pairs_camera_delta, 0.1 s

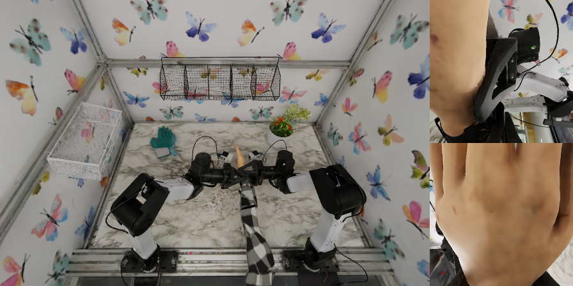R 113 130 837, -100 4 1, 3 67 74, 60. L 114 135 778, 99 6 9, 11 -63 -76, 2. Camera 881, 1 -63 -78

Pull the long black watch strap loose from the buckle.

R: position x=+0 y=-4 z=-3 rotation rx=+1.5 ry=-0.3 rz=+0.4 grip=-39 | L: position x=-2 y=+5 z=+10 rotation rx=-1.6 ry=-1.8 rz=+0.1 grip=-2
